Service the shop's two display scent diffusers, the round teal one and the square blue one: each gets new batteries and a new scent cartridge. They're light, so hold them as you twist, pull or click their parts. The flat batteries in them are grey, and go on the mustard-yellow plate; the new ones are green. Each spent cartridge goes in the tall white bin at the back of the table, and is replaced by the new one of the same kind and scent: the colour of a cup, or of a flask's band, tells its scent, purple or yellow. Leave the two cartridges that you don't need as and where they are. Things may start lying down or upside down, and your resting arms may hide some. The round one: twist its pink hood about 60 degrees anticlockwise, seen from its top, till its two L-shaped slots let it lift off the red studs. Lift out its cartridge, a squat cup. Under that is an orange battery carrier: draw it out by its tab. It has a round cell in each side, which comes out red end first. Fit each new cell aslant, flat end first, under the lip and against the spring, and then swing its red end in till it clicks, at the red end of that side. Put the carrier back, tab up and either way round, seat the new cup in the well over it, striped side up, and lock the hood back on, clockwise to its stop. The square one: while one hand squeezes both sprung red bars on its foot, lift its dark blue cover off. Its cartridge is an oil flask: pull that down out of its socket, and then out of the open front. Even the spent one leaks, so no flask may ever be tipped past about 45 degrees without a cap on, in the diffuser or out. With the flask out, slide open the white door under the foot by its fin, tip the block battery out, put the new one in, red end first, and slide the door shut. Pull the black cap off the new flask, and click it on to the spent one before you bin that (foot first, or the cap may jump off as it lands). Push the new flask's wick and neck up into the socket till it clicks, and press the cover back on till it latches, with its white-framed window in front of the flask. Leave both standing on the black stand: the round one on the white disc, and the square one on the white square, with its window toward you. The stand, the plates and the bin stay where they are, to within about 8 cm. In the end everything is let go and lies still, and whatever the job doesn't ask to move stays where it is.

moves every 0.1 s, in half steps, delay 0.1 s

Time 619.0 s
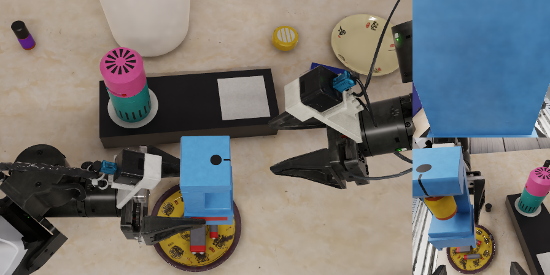C566 R519619304414551502505505600057 L499636293600502500500499400064

R550544552502504482500
R540540538501502484500
R539542536499502483509
R542542539502502482509
R552548553501506479500
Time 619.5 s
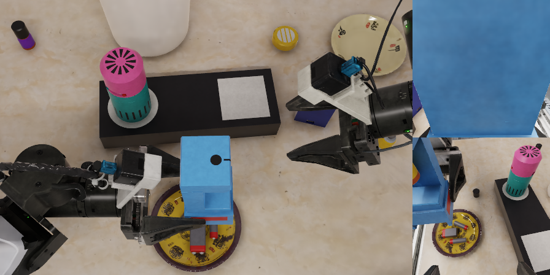C566 R527625313418557505509503600069 L499636293600502500500499400064

R539540540499504483500
R540542538498502480508
R543542542498502480508
R554550554499506479500
R543544537497504482500
